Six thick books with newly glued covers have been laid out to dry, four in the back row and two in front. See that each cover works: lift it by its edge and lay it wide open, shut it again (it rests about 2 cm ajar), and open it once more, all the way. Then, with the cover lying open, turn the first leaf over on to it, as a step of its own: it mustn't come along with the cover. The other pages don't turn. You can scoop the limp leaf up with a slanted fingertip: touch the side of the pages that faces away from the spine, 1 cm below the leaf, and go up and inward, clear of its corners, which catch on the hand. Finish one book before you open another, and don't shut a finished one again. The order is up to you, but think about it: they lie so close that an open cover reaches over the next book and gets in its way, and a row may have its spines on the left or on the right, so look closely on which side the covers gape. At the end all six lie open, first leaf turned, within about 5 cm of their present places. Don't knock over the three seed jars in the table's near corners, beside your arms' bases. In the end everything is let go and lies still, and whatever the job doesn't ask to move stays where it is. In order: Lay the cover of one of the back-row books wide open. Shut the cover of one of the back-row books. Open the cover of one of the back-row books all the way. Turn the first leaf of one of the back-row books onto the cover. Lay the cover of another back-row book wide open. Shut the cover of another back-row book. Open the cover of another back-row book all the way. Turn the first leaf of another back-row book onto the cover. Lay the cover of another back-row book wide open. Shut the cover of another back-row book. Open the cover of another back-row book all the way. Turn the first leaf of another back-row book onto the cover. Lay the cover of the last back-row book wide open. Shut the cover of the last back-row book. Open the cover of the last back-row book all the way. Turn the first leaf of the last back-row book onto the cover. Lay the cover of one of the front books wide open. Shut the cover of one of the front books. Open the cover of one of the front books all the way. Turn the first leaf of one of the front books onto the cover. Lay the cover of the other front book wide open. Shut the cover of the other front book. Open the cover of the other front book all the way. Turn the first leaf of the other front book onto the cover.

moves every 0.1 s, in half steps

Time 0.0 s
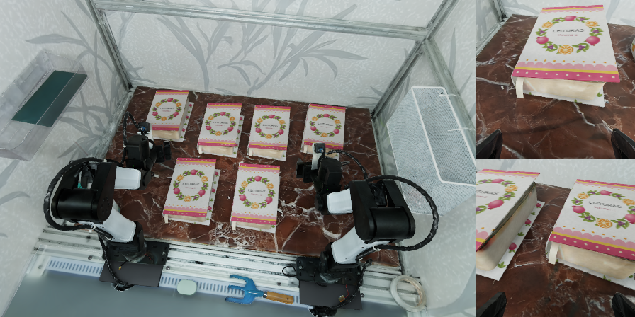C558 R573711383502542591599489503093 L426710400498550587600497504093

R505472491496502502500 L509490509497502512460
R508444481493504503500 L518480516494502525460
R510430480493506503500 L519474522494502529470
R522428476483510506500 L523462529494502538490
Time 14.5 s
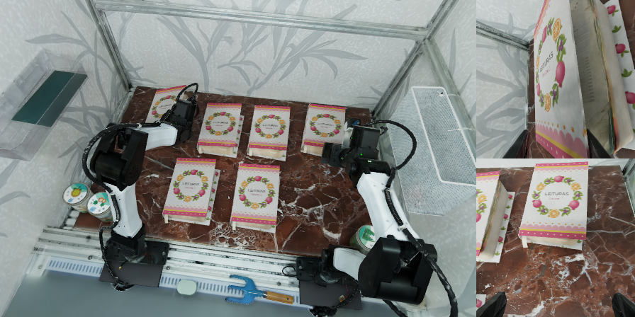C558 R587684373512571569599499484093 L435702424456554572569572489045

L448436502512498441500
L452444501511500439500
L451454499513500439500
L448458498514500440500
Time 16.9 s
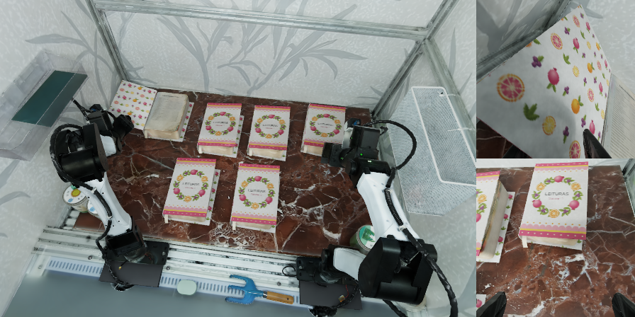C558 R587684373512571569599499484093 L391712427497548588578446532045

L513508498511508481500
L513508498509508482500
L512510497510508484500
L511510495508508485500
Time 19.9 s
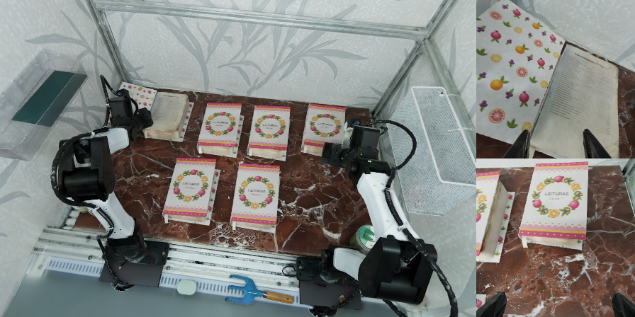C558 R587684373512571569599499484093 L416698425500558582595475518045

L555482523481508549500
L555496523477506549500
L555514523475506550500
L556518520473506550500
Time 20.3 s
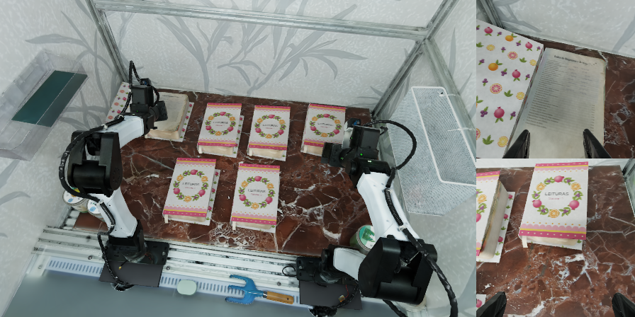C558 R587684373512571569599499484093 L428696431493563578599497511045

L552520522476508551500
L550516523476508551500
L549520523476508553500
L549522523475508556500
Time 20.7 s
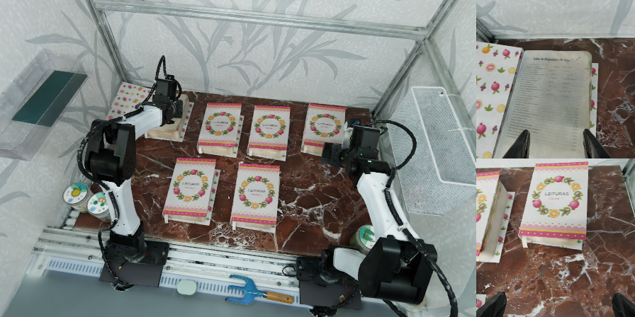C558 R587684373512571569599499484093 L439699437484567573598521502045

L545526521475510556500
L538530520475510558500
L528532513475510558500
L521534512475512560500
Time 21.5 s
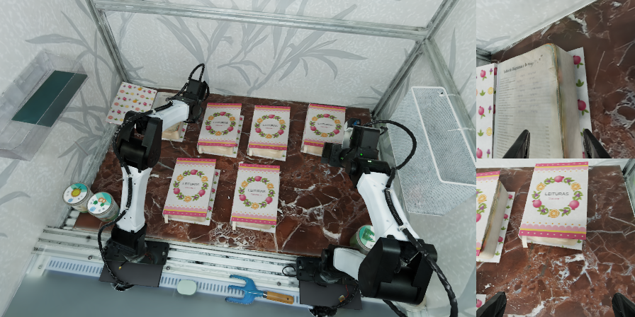C558 R587684373512571569599499484093 L449710442467569565582554484045

L490524494498496510500
L487522495497496508500
L485516496497494508500
L480516494496494506500
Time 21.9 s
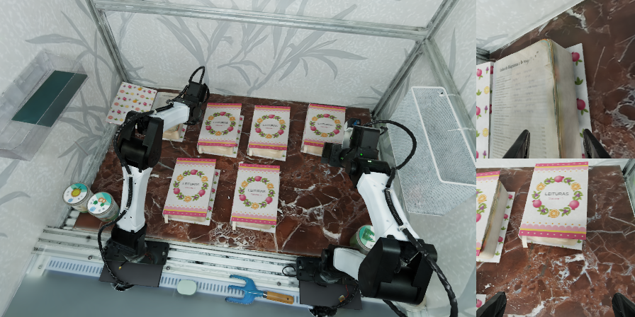C558 R587684373512571569599499484093 L449712442467569564582555483045

L475516494496492506500
L471518494496492506500
L475516494496492506500
L483514492496494506500
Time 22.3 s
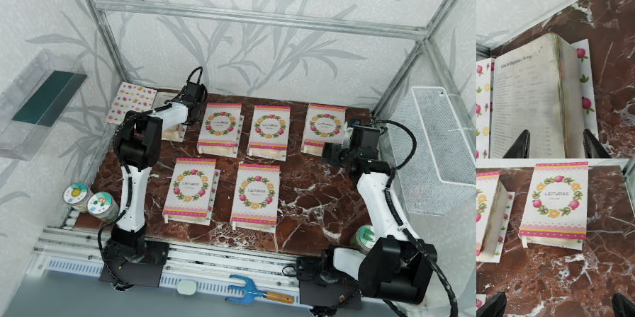C558 R587684373512571569599499484093 L446713442465569564582555484045

L488510494496496506500
L490510494496496506500
L490510494496496506500
L490510494496494506500
L490508494498496505500
L493504494
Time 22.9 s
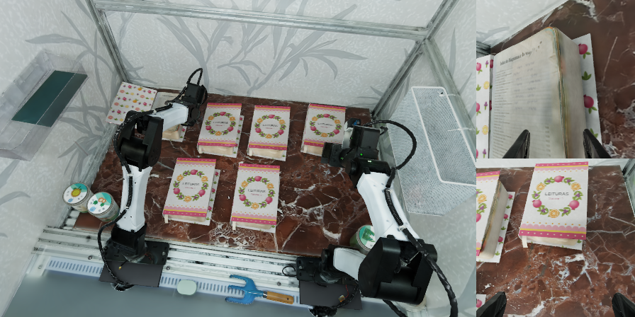C558 R587684373512571569599499484093 L445714442463569563581557485045

L496500495
hold
hold
hold
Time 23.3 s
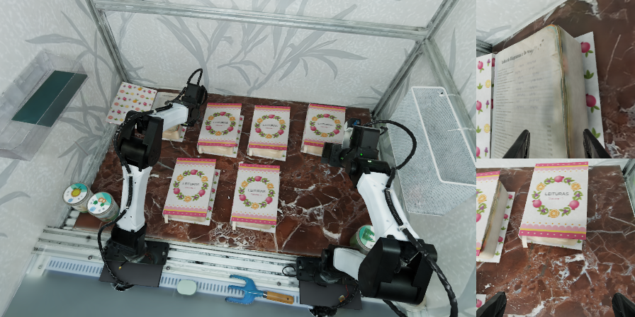C558 R587684373512571569599499484093 L445714442462569562580558485045

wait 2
L502496499
L503496501
L503496501
L486496502500496500500
L469496506500492500500
L469476506500492500500
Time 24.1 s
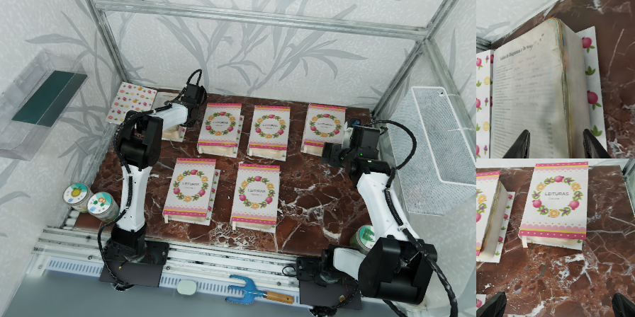C558 R587684373512571569599499484093 L443715441461569561580558485045

L475454507502492499500
L479434508
L474418510
L459406512504496500500
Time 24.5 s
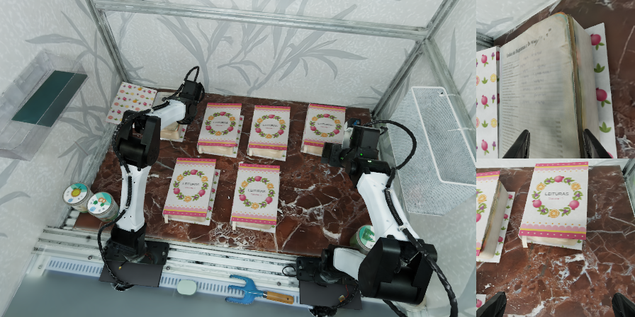C558 R587684373512571569599499484093 L441712441460571558581557485045

L449394513506496499500
L433384514508498498500
L427382514508502498500
L421390515506504499500
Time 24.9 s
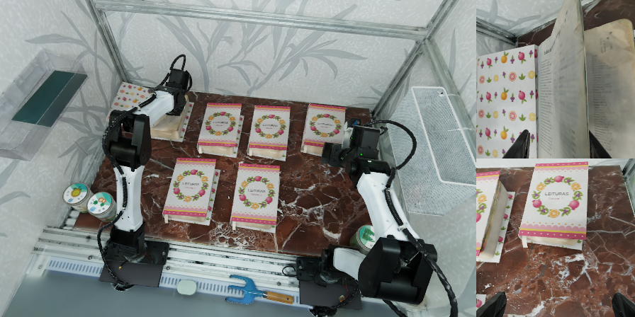C558 R587684373512571569599499484093 L429701443457570557581558489045

L418396519506506499500
L417412517505508497500
L419426516504508498500
L437436512505510497500
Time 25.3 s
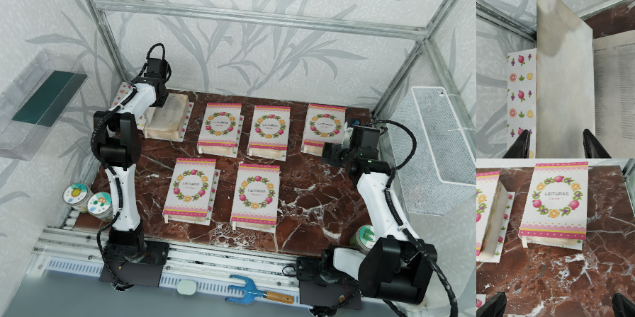C558 R587684373512571569599499484093 L414694445456571556581558490045

L441444515506510499500
L448452516508510498500
L449450519508510498500
L463450520511510499500
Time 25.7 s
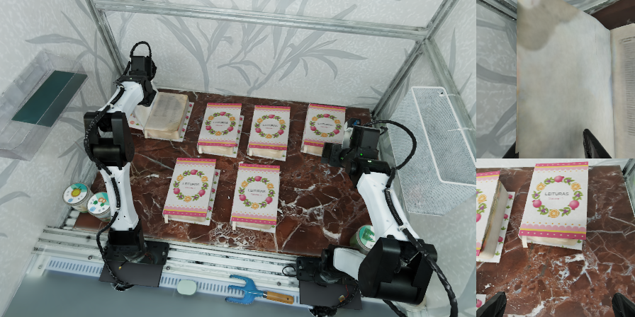C558 R587684373512571569599499484093 L404693445457572554581557489045

L473444522513510498500
L481450520511510499500
L482448522513508498500
L481450520513506498500
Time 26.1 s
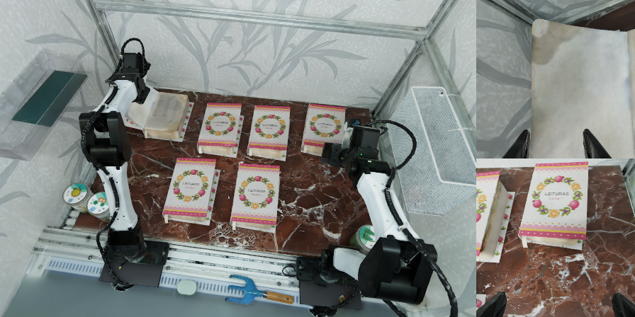C558 R587684373512571569599499484093 L399690446457571556581557489045

L484456517510506498500
L485460516508508498500
L488462517508508498500
L487466515506506499500
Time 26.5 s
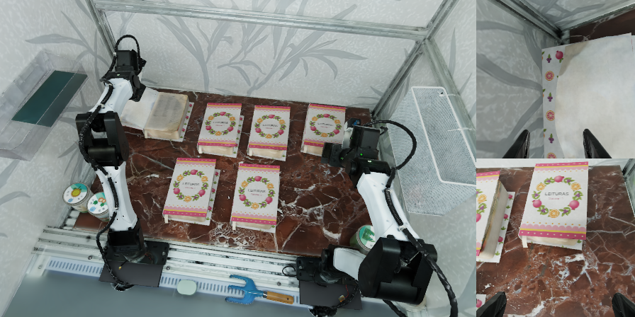C558 R587684373512571569599499484093 L396688446458570557581557490045

L489470514506506499500
L495476513506506499500
L499482512504506498500
L502484513504506498500
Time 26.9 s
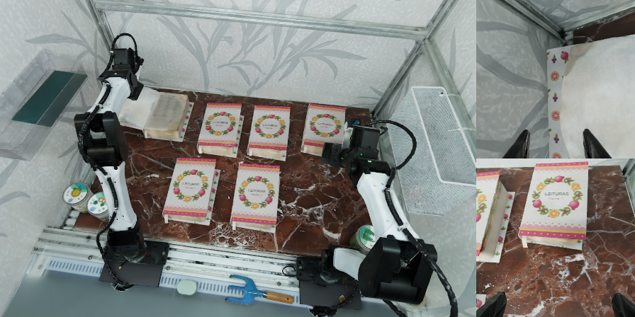C558 R587684373512571569599499484093 L395686447458570557581557490045

L502484513504506498500
L502484513504506500500
L502488513504506500500
L501490511504504500500
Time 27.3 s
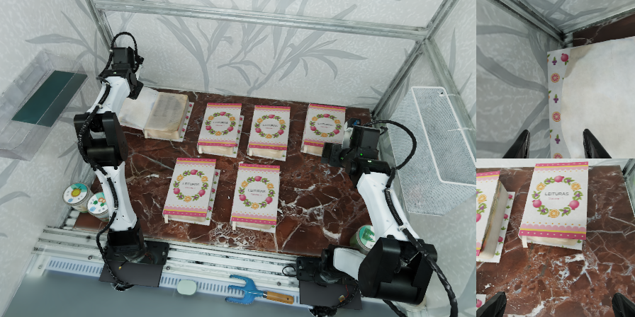C558 R587684373512571569599499484093 L395685447459570558581557489045

L500492509
L500494509
L501496506
L500498504
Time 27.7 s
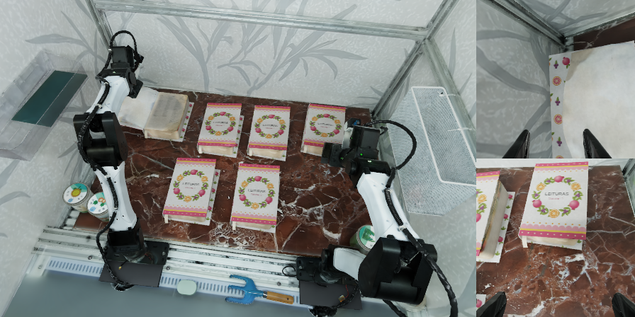C558 R587684373512571569599499484093 L395684448459569560581557489045

hold
hold
hold
L500504500
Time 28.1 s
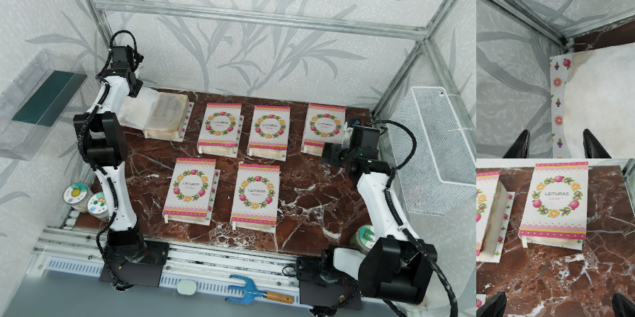C558 R587684373512571569599499484093 L395684448459569560581557489045

hold
hold
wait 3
L523488492500502500500
L543476484501502502500
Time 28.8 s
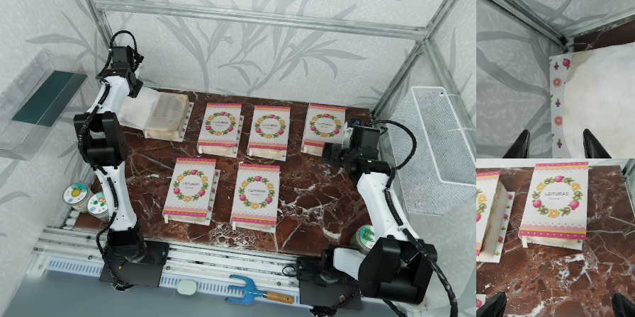C558 R587684373512571569599499484093 L395684448459569560581557489045

L563474475502504504500
L579474465503504505500
L585470460505502506500
L578458463512500506500
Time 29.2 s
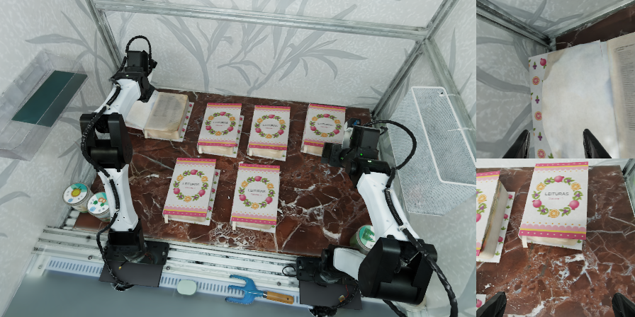C558 R587684373512571569599499484093 L408687445460570559579559483045

L572454466515498504500
L568458466515496504500
L570462465513496505500
L570464465513496505500
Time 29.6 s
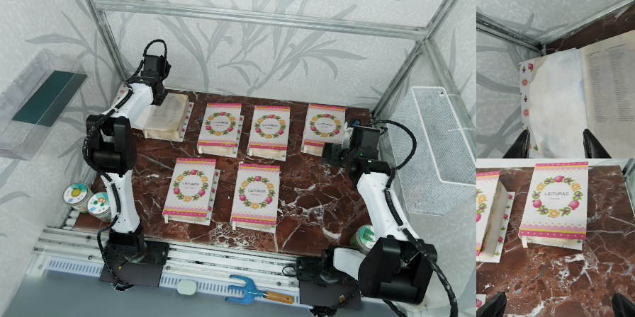C558 R587684373512571569599499484093 L420686441460567562577561483045

L571466462512496503500
L568466461512496503500
L565464460512496503500
L565466460512496503500
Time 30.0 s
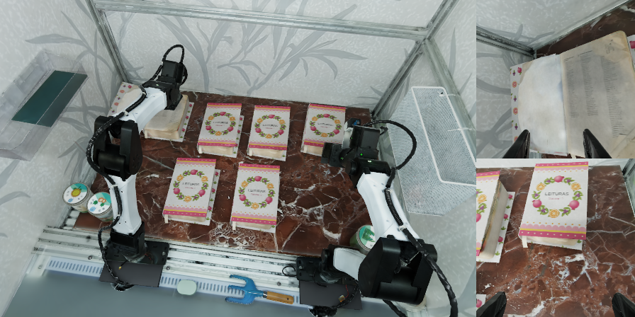C558 R587684373512571569599499484093 L433686437460565564576563483045

L565468460512496503500
L564468459511494504500
L564470457511494504500
L561470456509494505500
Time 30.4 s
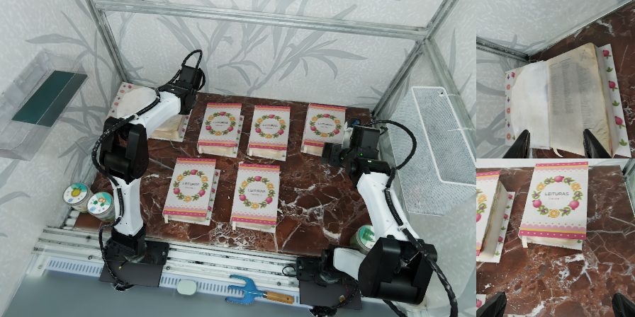C558 R587684373512571569599499484093 L446685433460563567575565484045

L559474457506494504500
L559476457506494504500
L558478459507494506500
L561484460507494506500
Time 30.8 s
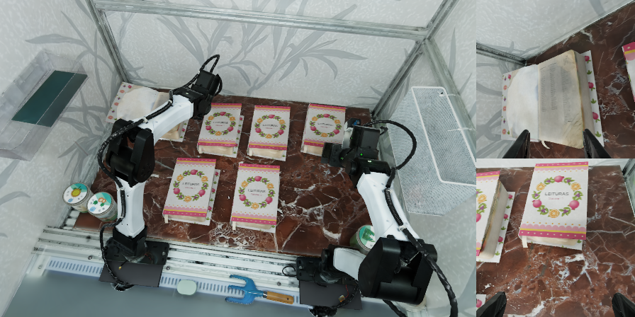C558 R587684373512571569599499484093 L458683428461560570574566485045

L562494462503496507500
L560502463502496508500
L559508461502494510500
L557508462502494510500
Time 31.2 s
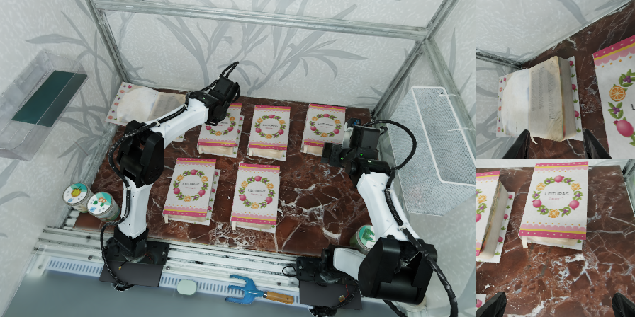C558 R587684373512571569599499484093 L470684424461558571573567485045

L557508462502494510500
L557508462502496510500
L555512461503496512500
L554514459503496512500
